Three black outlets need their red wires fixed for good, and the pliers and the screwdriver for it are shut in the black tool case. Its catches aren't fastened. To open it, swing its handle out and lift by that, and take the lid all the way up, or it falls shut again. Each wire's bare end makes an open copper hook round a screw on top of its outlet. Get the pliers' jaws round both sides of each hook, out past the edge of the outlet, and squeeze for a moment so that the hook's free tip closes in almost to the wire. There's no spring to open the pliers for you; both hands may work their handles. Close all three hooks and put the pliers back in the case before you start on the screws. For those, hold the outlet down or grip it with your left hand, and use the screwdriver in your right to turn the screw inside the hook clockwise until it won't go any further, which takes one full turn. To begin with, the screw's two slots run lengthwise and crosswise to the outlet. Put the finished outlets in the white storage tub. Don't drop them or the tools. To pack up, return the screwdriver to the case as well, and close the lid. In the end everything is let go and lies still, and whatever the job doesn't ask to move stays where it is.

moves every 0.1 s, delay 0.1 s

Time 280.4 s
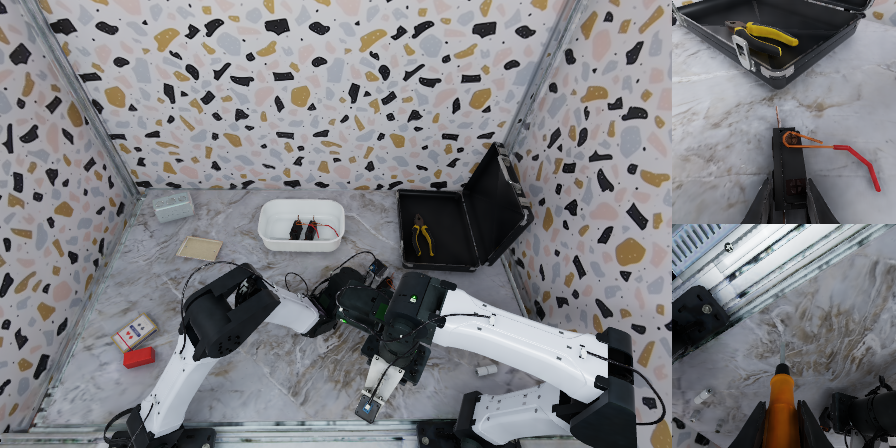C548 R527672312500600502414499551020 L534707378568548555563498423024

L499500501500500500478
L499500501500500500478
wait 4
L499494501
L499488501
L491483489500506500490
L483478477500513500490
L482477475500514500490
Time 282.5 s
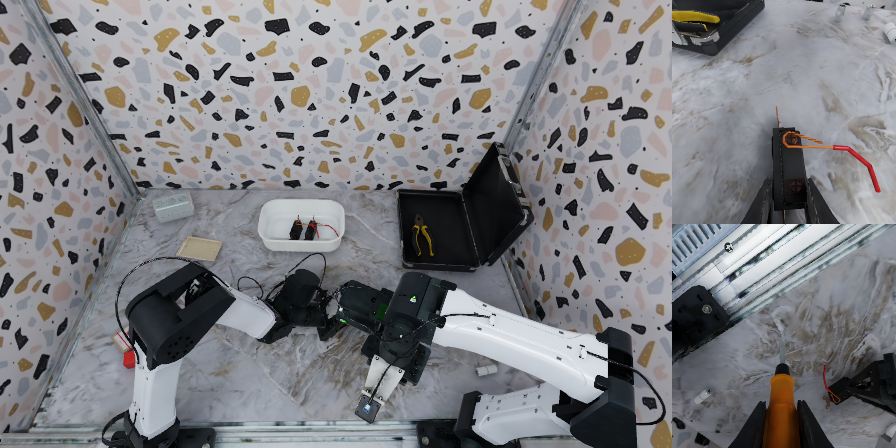C548 R527672312500600502414499551020 L515704356585550517522496403024

L482486460502523496490
L484489465501520497490
R487502505 L483490464500520498490
R473503511 L483490463500521498490
R466504514 L481490462500520498490
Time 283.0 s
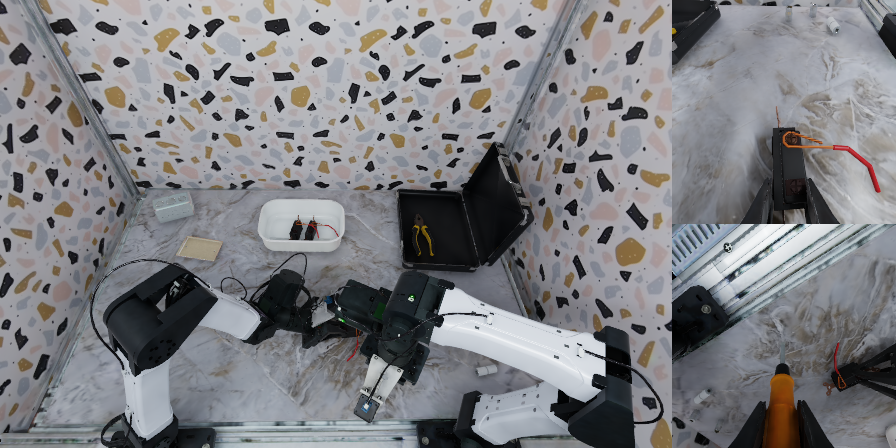C548 R524672313501600501414500551020 L510703347587549499501497400024

R461505516 L478492459499521498490
R461504516 L477494456499522498490
R466503513 L480495460498520499490
R469504511 L481497463498519499490
R473505509 L483499466497517499490
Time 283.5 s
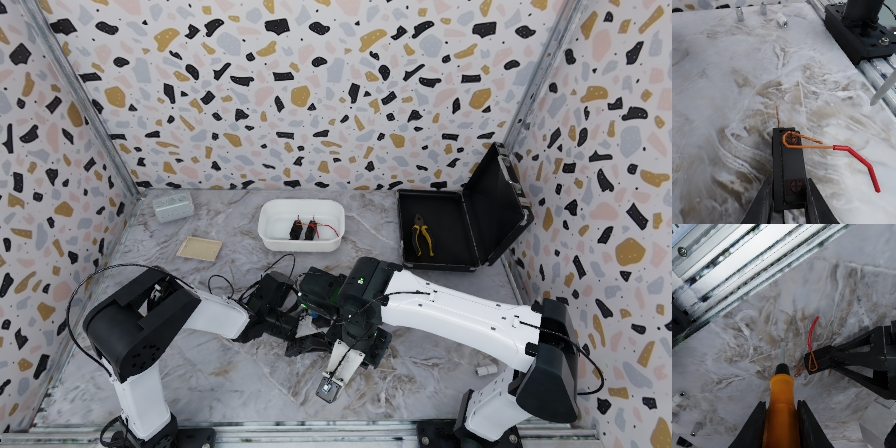C548 R511674320501600501414500552020 L503703337585549482480498402024

R475504508 L483499468497515498490
R479504505 L487497473497512498490
R485506503 L488499475497510498490
R488507501 L489501477496509498490
R490508501 L490502478495508499490
